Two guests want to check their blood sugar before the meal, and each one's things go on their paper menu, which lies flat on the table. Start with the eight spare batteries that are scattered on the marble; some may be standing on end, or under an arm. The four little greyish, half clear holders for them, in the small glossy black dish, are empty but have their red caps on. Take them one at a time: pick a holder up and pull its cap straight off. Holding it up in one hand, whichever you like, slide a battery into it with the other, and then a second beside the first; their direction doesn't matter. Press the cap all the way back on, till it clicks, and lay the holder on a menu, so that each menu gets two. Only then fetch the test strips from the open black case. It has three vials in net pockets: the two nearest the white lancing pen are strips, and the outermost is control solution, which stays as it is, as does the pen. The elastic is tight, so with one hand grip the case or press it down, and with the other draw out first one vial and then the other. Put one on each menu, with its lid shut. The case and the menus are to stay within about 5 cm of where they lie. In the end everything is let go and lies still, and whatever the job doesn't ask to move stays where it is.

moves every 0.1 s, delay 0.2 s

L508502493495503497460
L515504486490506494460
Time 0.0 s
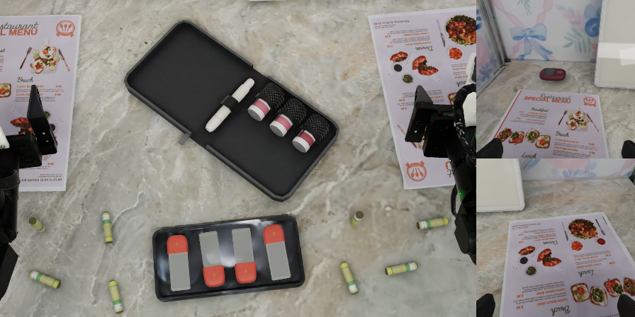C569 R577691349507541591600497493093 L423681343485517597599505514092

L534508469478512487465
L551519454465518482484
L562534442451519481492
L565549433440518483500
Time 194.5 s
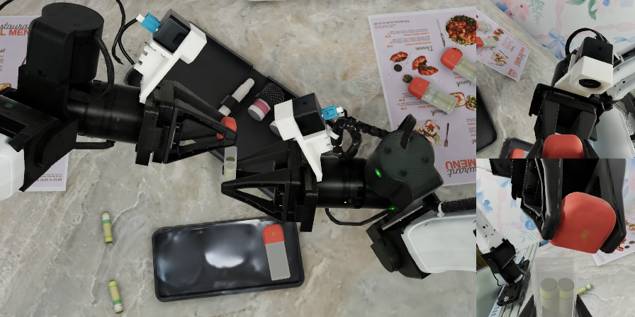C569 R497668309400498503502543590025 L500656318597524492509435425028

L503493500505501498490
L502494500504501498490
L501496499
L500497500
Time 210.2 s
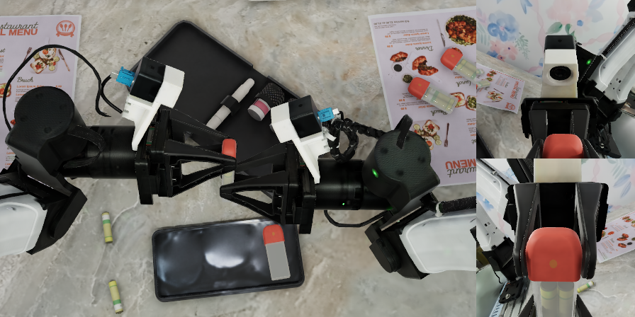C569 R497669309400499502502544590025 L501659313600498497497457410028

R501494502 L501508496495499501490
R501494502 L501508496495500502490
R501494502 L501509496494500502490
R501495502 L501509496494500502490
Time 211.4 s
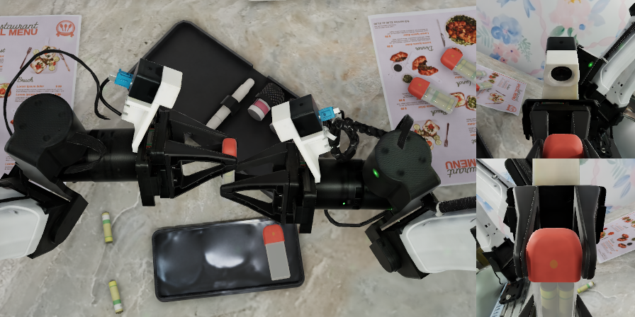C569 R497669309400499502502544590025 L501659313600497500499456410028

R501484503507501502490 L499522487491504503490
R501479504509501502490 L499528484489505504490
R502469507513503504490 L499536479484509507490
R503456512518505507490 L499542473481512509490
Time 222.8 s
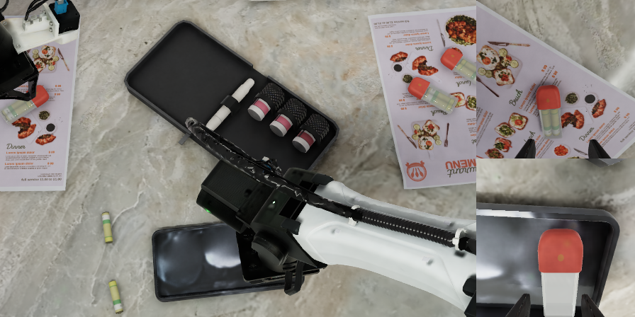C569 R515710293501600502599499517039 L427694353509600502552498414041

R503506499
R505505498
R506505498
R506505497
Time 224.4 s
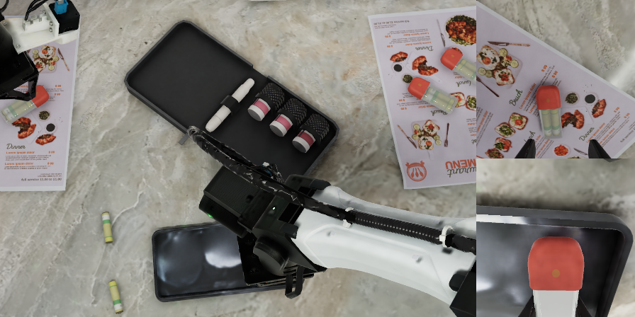C569 R516712293501600502598499518025 L427694353509600502552498414041

R500486500
R498471502501500506490 L501499500501500499500
R494457505502500513490 L502499499
R486447511505498530490 L513493492507495491515
R481446515507497542490 L523488484512491484515
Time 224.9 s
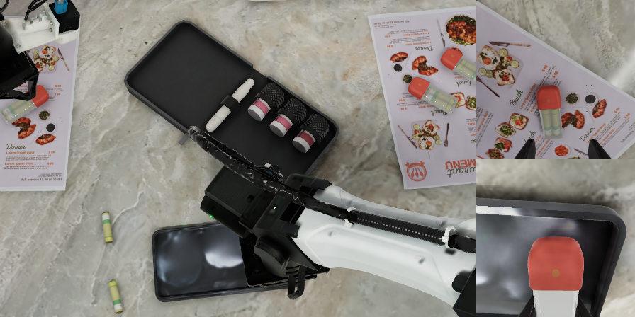C569 R516709292499600501598501518025 L427694354509600503552498414041

R478453516511492550490 L540474474519485470508
R472457517515488554490 L554458477527482460500
R463454520522482557490 L565451478528483449500
R458446523528479558490 L571449480527487443500
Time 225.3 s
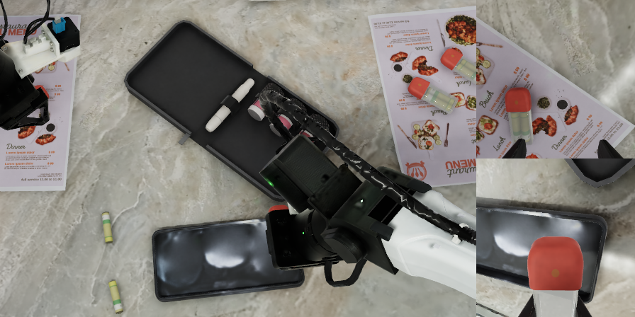C569 R516698296460591507591538518025 L435693342526595515561496421056

R457438525536476557490 L575448479521495439500
R458431526543474556490 L578444476517503437500
R461426524550472552490 L580438472512514439500
R465424523555472548490 L578433466509523441500
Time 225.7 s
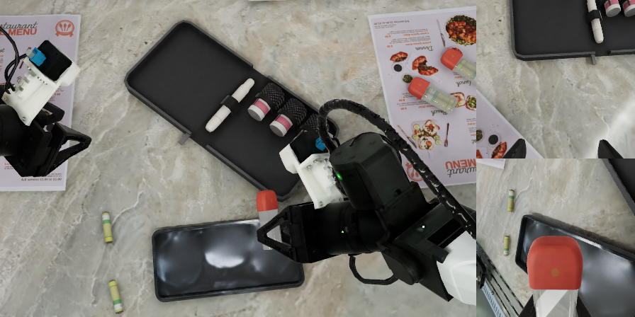C569 R509692301421560513559570539025 L454684330565566538565479427056

R471426518555474542490 L574431462507531448500
R477429514555476537490 L568432457506536454500
R484438507546481529490 L552442464506532465500
R490447501536486521490 L536453469505527475500
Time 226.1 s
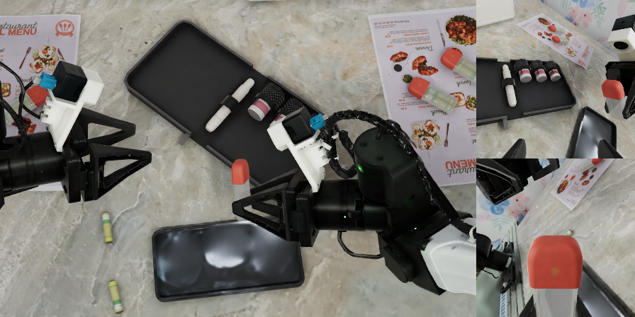C569 R500682308403523510523566571025 L478671321595523522530456416056

R494453499527491515490 L519464478506518484500
R496464499519494510490 L507474485506511490500
R498476500513497507490 L502483491506506494500
R499482501510498505490 L501491493504504497500
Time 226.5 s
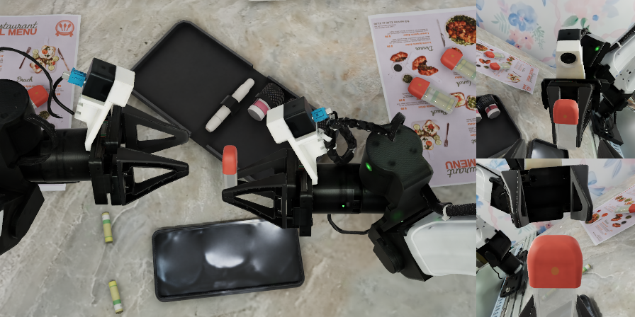C569 R497673309400506503506551586025 L487662315600503503504454411056

R499484502508498504490 L501495494503502498500
R499487502506499503490 L501496495502502499500
R499491502504499502490 L500497496
R500496500 L500499497
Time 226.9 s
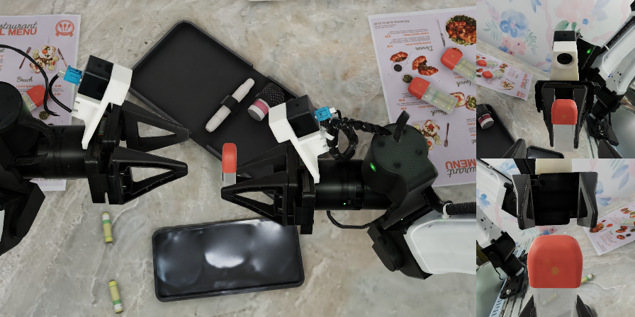C569 R497670309400503502503545589025 L487660314600501500501456410056

R500498500 L500499498
hold
hold
hold
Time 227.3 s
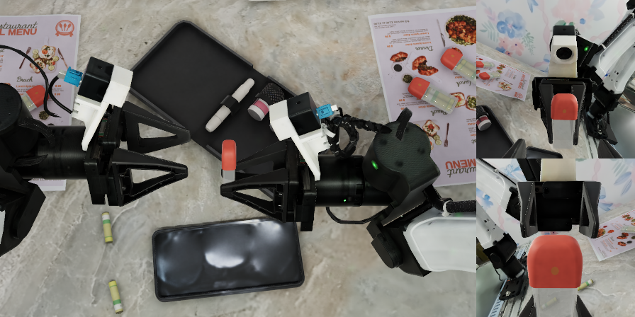C569 R497668309400502501501543590025 L487659313600501499500456410056

hold
L502499499
L505499499
L511499499
L516499500501499500500
L520499503
L521498506501497500500
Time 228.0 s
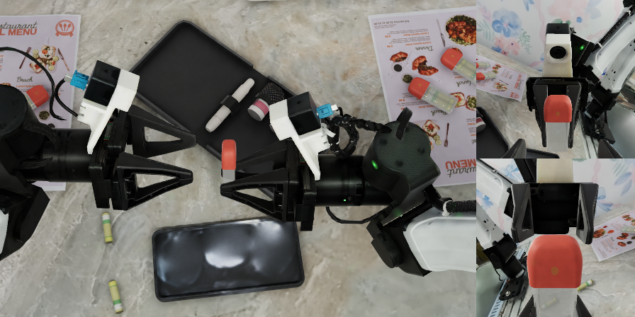C569 R497668309400502501501543590025 L490659311600501497497457410056

L521498510501496500500
L521499512501496500500
L517500512500496500500
L514500511500496500500
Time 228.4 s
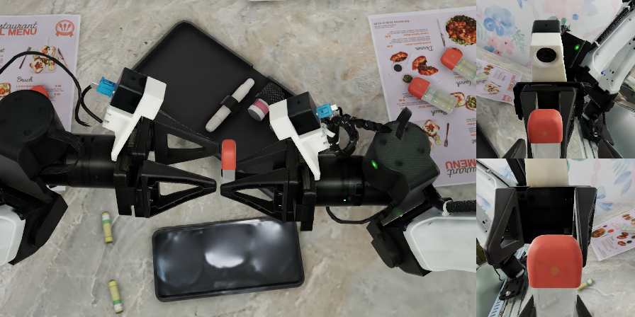C569 R497669309400502501502544590025 L497659310600501496497457410056

R498499498 L510500508
R498499498 L505499509
R498499498 L503499510
R499499499 L503499509
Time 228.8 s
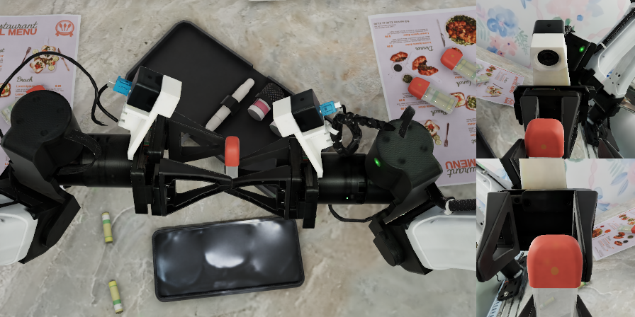C569 R498669310400502502503544590025 L499659310600502497498457410056

L503499509
L503499509
L502499507
L501499504
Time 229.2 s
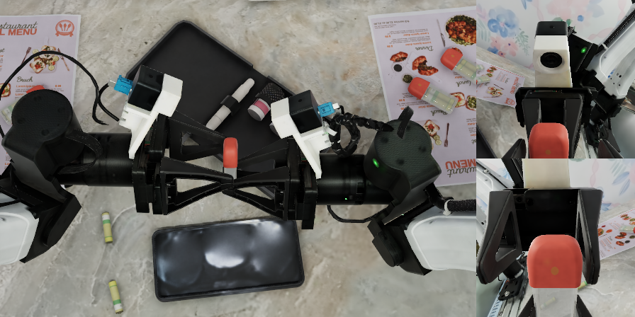C569 R497669310400502501502544590025 L500659312600501498499457410056

L500499502
hold
hold
hold
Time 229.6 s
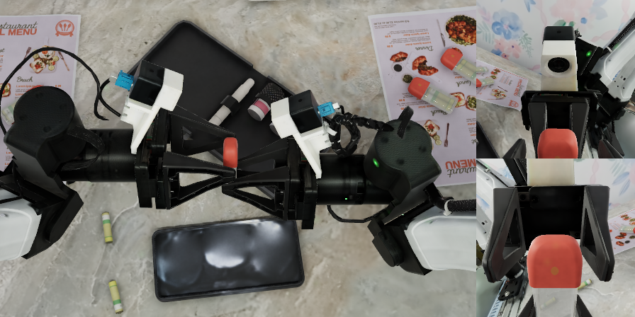C569 R497668310400502501502544590025 L500659313600501499500457410056

hold
L500500500500500500460
L500500500500500500460
L500500500500500500463
L500500499500501500472
L500500499500501500472
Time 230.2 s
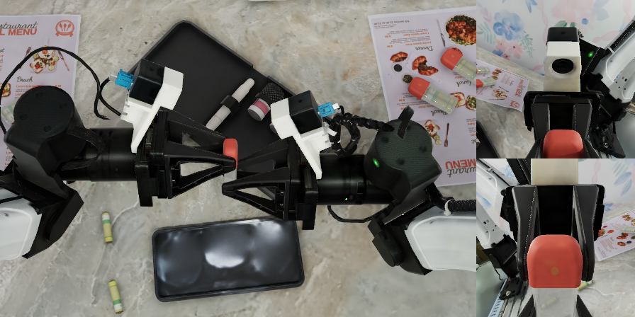C569 R497668309400502501501543590025 L500659313600501500501457410028

L500500499500501500472
R500503499499501500490 L500498500501501500490
R500505498497500499490 L500496501502500500490
R500509495495499498490 L499492502503499499490
R501514492492498497490 L499488503505499498490
R501518489490496495490 L499484505507498497490
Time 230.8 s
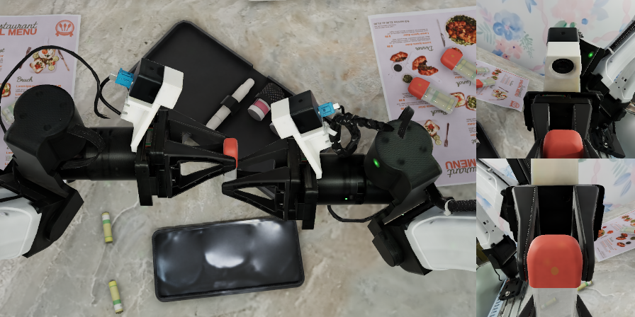C569 R497668309400502501502543590025 L500659313600501500500457410028

R501523486487495494490 L499479506508497496490
R502527484485495493490 L499475507510497495490
R502532481483494492490 L499471508512496494490
R502536479481493491490 L499467509513496493490
R502540476478492490490 L498463510515495492490
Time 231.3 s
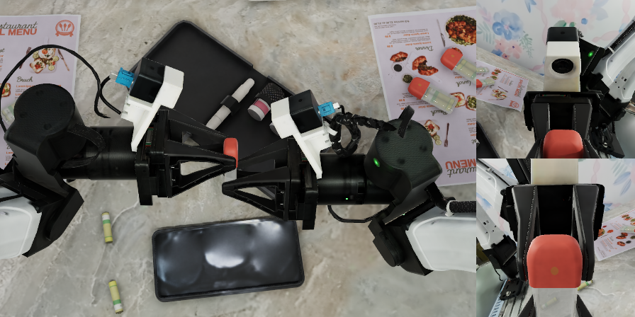C569 R497668309400502501502544590025 L500659313600501500500457410028

R502543473477491489490 L498458512516494491490
R503548471474490488490 L498454514518494491490
R503549469474489488490 L498452514519493490490
R503551468473489487490 L498450515520493490490
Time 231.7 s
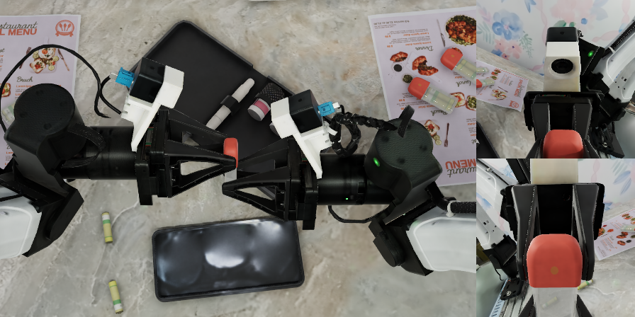C569 R497668309400503501502544590025 L500659313600501499500457410028

R503550468473489487490 L498450515520493489490
R503550468473489488490 L498449515521493489490
R503549469474489488490 L498449515521493489490
R503549469474489488490 L498449515521492489490
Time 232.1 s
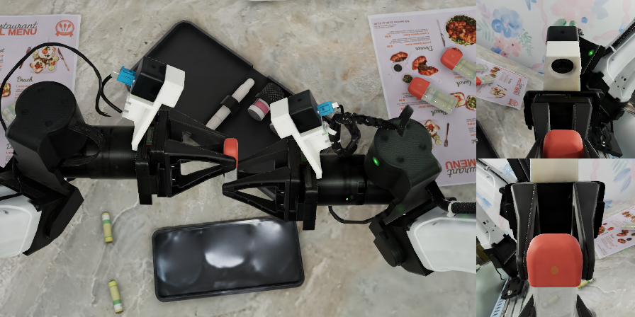C569 R498668309400503501502545589025 L500659313600502499500456410028

R503549469474489488490 L498449515521492489490
R503549469474489488490 L498449515521492489490
R503549469474489488490 L498449515521492489490
R503549469474489488490 L498449515521492489490
R503549469474489488490 L497447515522492489490
R503549468473488488490 L497446516522492488490
R503550467472488487490 L497442517523492488490
R503550467471488487490 L497438518524491487490
R504551465470487487490 L497435518525491487490
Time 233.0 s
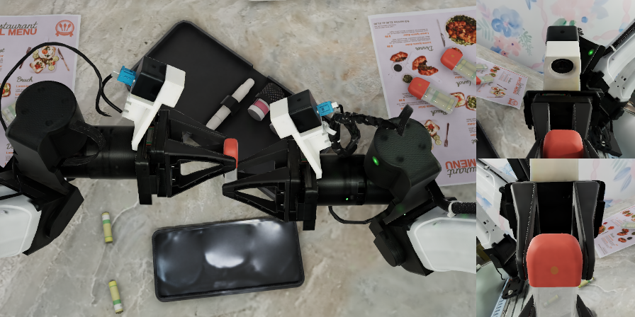C569 R497669309400503500502546589025 L500659313600502499500455411028

R504552464469487486490 L497433518525491487490
R504554462468486486490 L496431519526490487490
R504555461467486486490 L496428519527490486490
R504556459466485485490 L495425519528489485490
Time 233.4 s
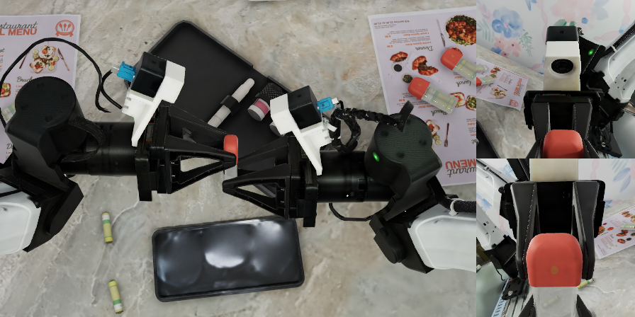C569 R498668310400504501502546589025 L500658314600502498500455411028

R505557458465485485490 L494423519529489485490
R505558456464484485490 L494420520530489484490
R505560455463484485490 L494418520530488484490
R505556457466485486490 L494424517528489485490
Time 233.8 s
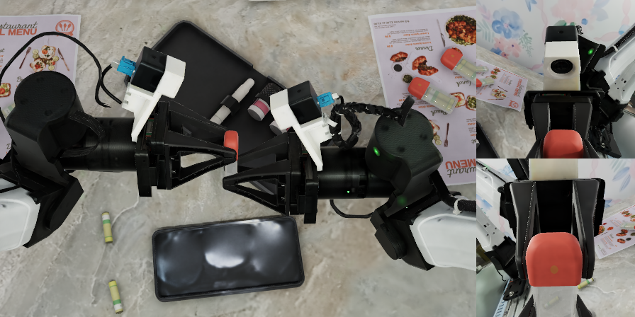C569 R498668309400506499502550587025 L500655316600501500500457410028

R504527476480491493490 L493462505514493492490
R503513485489494497490 L495490504503495498490
R502510488492496498490 L496496505501496499490
R502508490494496499490 L496497504501496499490
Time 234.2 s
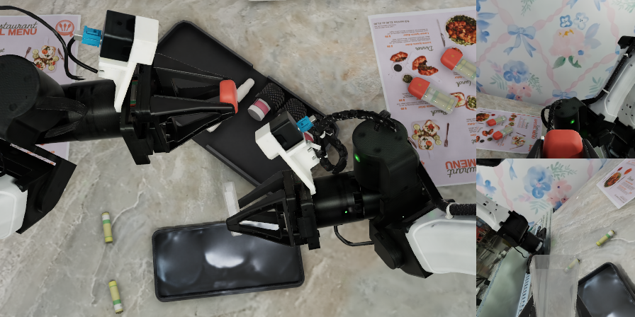C569 R499681301402516486501570571025 L500636319599488505502481402028

R502507491494496499490 L496497504501497499490
R501507492495497499490 L496497504501497499490
R501507494496498499490 L496497504501497500490
R501505496 L497497503
